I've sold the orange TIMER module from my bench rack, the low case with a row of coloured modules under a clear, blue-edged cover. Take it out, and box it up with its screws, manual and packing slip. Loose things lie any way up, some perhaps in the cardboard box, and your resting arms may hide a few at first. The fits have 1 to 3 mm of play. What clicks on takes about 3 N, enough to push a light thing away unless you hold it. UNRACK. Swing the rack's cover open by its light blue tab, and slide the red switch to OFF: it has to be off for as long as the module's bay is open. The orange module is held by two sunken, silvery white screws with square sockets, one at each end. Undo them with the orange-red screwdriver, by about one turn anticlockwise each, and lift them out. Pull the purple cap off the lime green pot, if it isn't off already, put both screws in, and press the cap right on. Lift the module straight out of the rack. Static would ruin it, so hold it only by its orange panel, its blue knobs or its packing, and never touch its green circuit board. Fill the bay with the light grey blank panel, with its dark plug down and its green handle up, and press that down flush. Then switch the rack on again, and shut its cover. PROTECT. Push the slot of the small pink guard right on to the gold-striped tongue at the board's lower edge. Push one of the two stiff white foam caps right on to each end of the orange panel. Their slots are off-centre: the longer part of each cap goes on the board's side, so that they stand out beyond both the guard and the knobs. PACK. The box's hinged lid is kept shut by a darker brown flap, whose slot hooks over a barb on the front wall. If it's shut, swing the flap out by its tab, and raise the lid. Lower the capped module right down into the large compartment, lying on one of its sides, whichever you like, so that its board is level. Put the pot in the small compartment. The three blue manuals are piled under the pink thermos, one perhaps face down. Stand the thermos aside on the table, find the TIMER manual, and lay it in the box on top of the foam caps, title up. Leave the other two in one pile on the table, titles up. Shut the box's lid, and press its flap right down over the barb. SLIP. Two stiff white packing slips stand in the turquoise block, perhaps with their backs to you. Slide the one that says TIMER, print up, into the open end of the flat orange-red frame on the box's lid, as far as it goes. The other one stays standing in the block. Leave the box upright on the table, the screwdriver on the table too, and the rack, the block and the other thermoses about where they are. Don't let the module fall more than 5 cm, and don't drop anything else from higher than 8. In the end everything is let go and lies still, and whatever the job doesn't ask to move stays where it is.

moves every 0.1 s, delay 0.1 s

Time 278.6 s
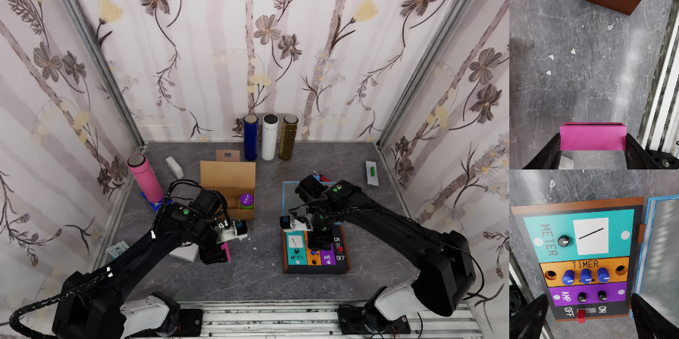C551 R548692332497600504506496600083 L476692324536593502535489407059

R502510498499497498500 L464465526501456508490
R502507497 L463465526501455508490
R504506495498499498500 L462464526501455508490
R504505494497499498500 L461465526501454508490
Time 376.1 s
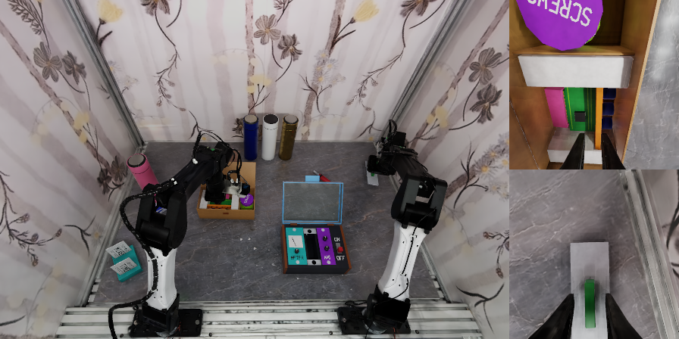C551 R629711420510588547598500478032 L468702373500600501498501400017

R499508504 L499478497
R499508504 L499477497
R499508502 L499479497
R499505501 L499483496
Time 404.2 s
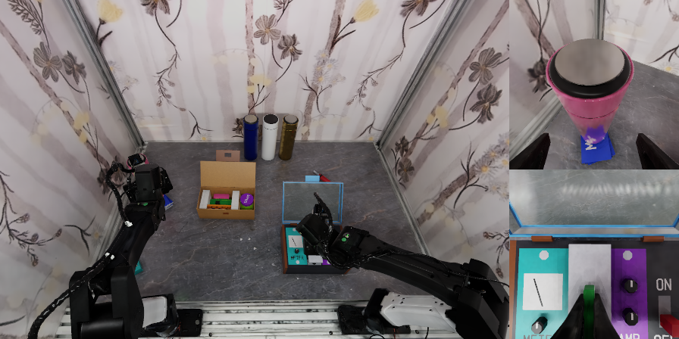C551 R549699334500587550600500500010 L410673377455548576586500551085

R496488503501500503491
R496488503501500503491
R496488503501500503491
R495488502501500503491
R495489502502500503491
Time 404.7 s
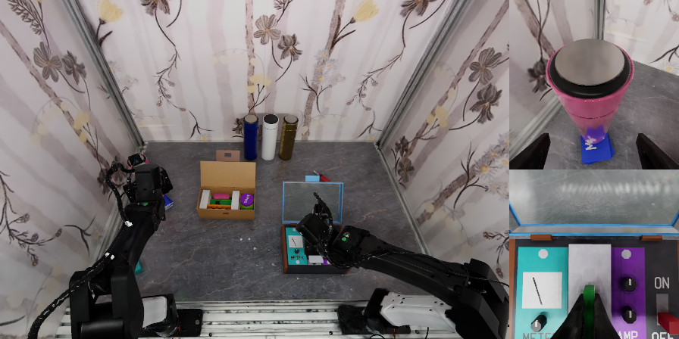C551 R550699334500587549600500500010 L410673377455548576586500551085

R495491502502500503491
R497494502
R499495502
R499496501
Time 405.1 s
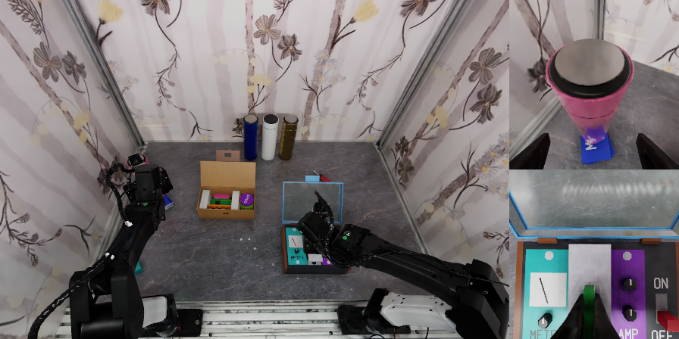C551 R549697335499587550600501500010 L410673377455548576586500551085

R499498500
hold
hold
hold
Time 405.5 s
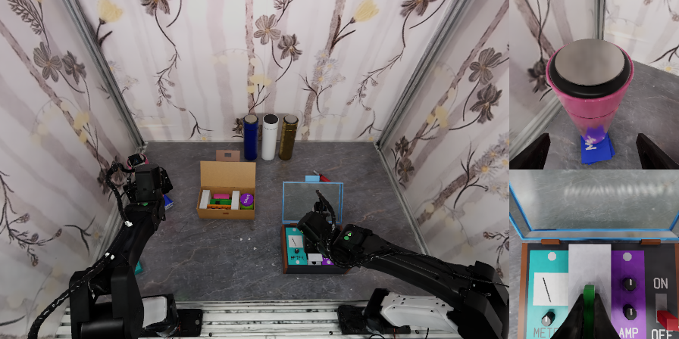C551 R549696335498586551600502500010 L410673377455548576586500551085

R500503499499500500491
R500506498498500499491
R500509498
R501511498
R502513498498500499491
R502515498
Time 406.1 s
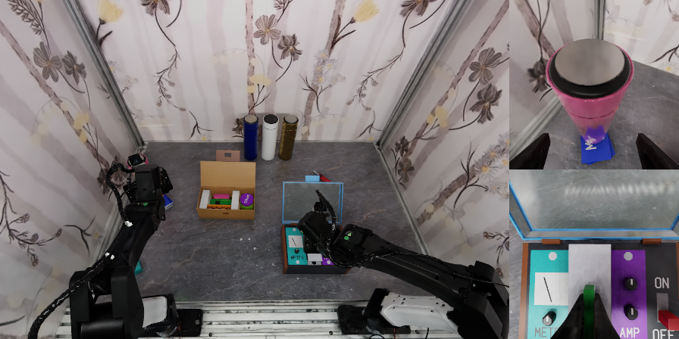C551 R548696335497586550600503500010 L410673377455548576586500551085

R502517497497500498491
R502516497497500498491
R502514497498500498491
R503512497
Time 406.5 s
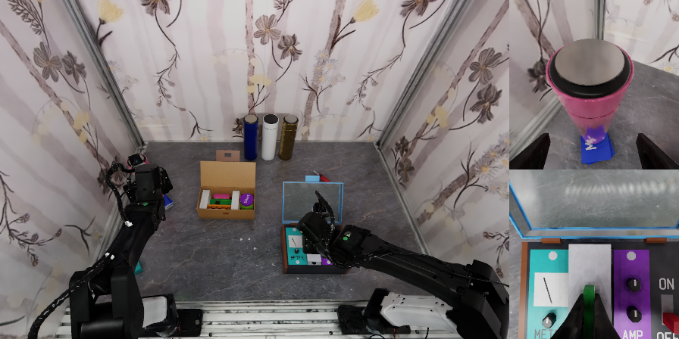C551 R548698335497587550600504500010 L410673377455548576586500551085

R503512497498500498491
R504511498498500498491
R504511498498500498491
R503510497498500498491
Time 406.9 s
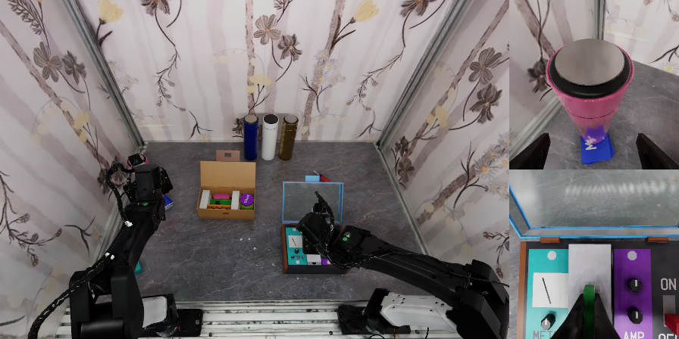C551 R548699334497587550600504500010 L410673377455548576586500551085

R502506499
R501505499
R501505499
R501506499
R502508499498501498491
R501508499
R501508499
R501508499
R502508500
R502508499
R501508499
R501508499
R501508499
R501505500
R501503500
R501498500499500499491
R500493500
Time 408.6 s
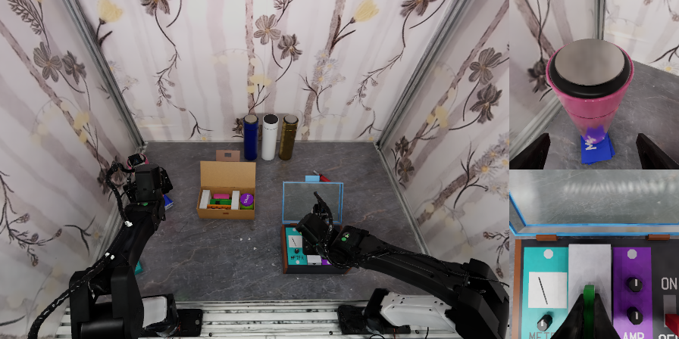C551 R548699334498587549600503500010 L410673377455548576586500551085

R500491500500500500491
R500489500
R499488501
R498488501
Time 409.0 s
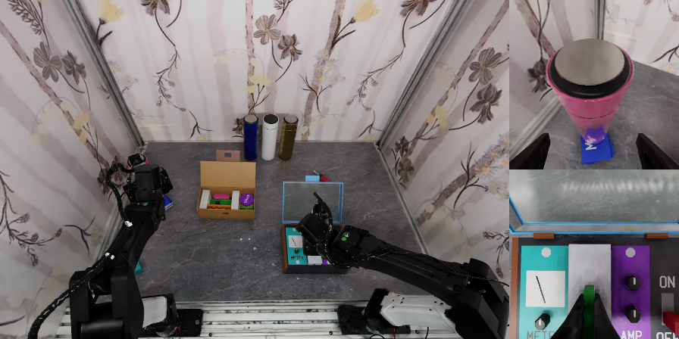C551 R549699334499588548600502500010 L410673377455548576586500551085

R498489501
R498491501
R498490502
R498490502
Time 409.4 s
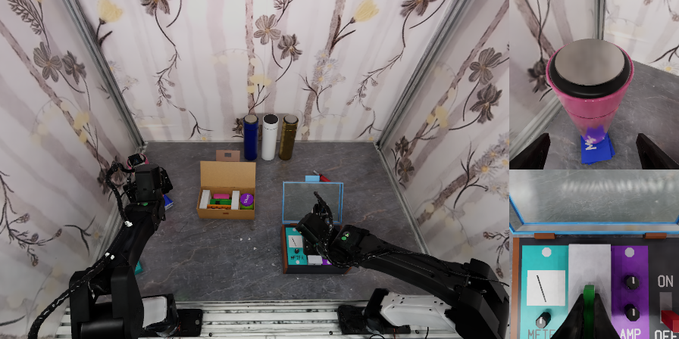C551 R549699334499588548600502500010 L410673377455548576586500551085

R498492502
R499495500
R500497500
R500498500
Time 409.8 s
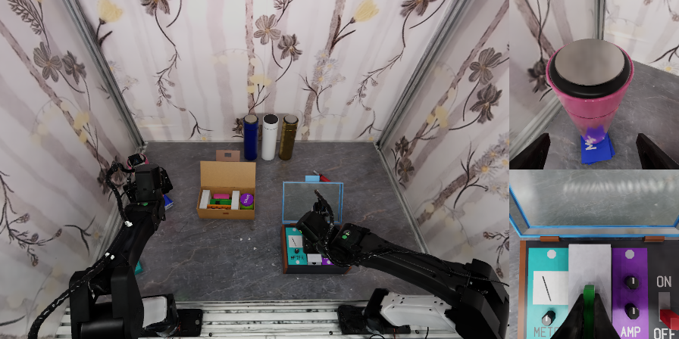C551 R548697334498588548600502500010 L410673377455548576586500551085

R500498501
hold
hold
hold
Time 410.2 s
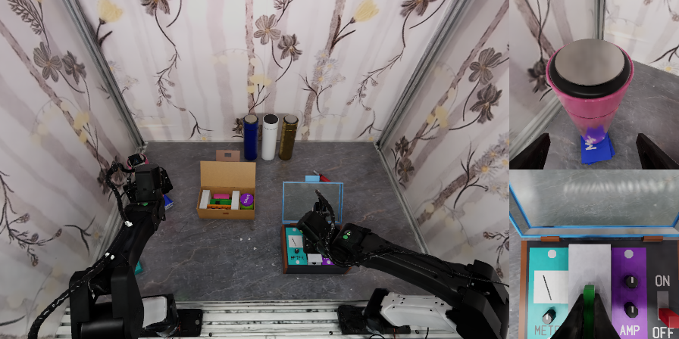C551 R548697334498587549600502500010 L410673377455548576586500551085

hold
R500501500
R500502500
R500505500
R501508500
R501510500499500499491
R503514499
R504515498498500498491
R504516497497500498491
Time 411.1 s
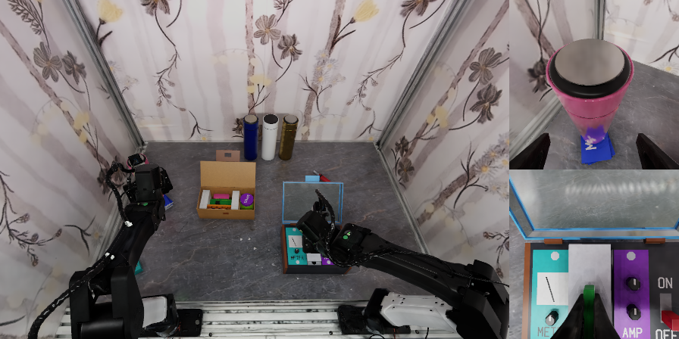C551 R548697335497587549600504500010 L410673377455548576586500551085

R504514498497500498491
R504513498498500498491
R504512498498500497491
R504512497498500497491
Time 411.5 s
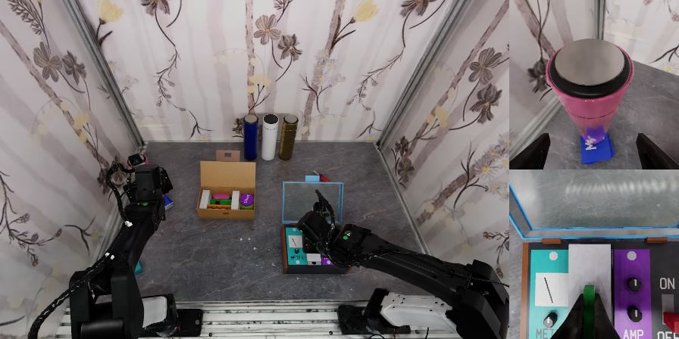C551 R548697335497587549600504499010 L410673377455548576586500551085

R504512497498500497491
R504510498498500497491
R502506499
hold
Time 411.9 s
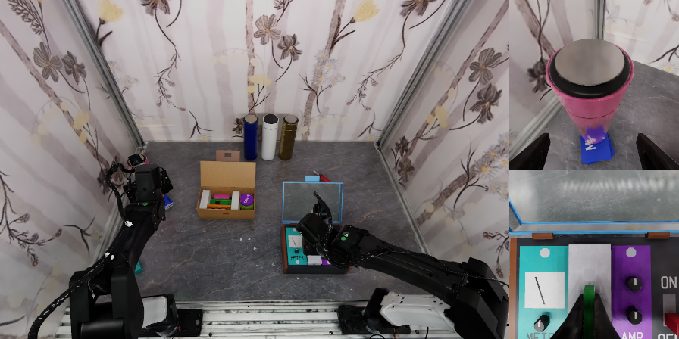C551 R549700334499588547600502499010 L410673377455548576586500551085

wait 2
R500502500
R500503500
R500506500
R500507500
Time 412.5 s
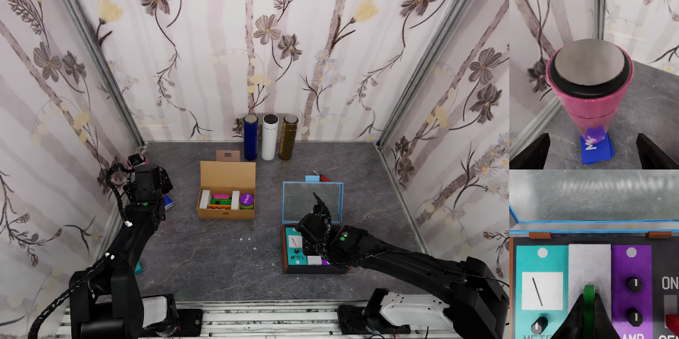C551 R549701334499588547600502499010 L410673377455548576586500551085

R500507500
R500508500
R500509500
R500507500
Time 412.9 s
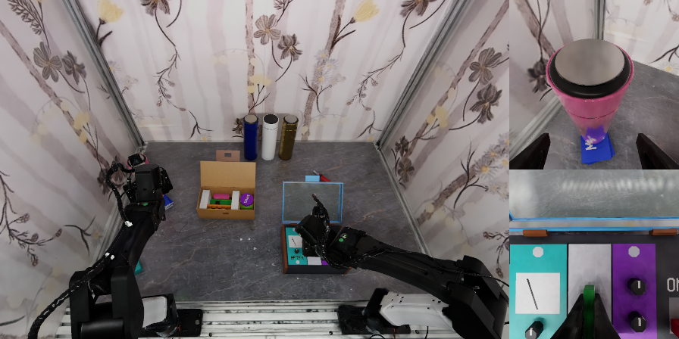C551 R549703334499588548600502499010 L410673377455548576586500551085

R500508500
R500500500
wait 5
R500500500500500500515
R500500500500500500515
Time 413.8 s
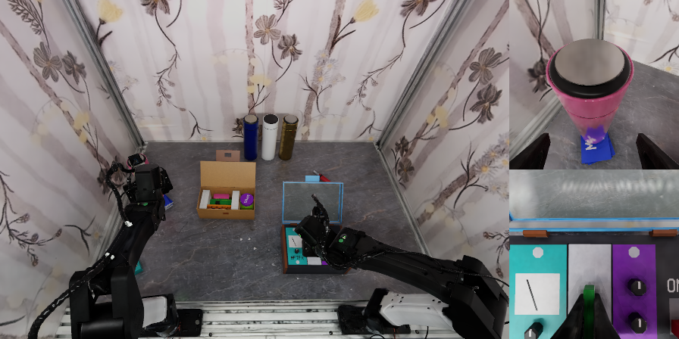C551 R549703334499588548600501499011 L410673377455548576586500551085

R500500500500500500512
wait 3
R500493495
R500486491
R513476484499500499500
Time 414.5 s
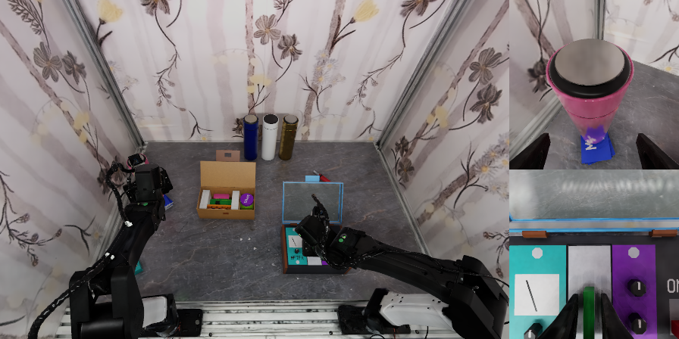C551 R549703334500588548600501499023 L410673377455548576586500551085

R523465480498501500500
R543461476497502500500
R558466472493503498500
R556484474492502496482
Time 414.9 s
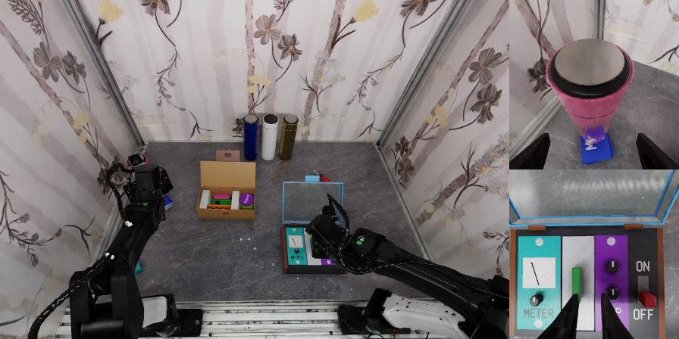C551 R556693329498588548600503498023 L410673377455548576586500551085

R543499476491499495482
R522511482493496495493
R510518486494495496500
R504514490496496497500
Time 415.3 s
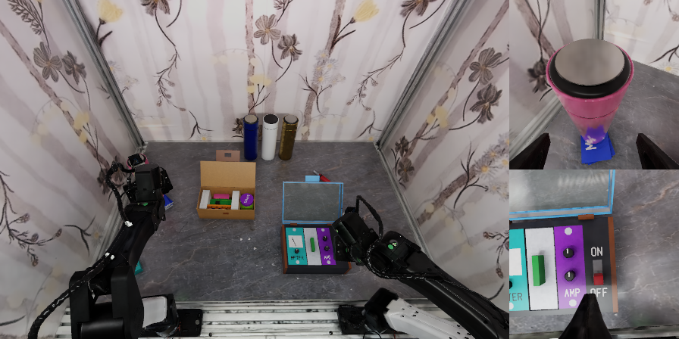C551 R569691325501590543600501494002 L410673377455548576586500551085

R502506495498497499500
R500501498
R500500498
hold
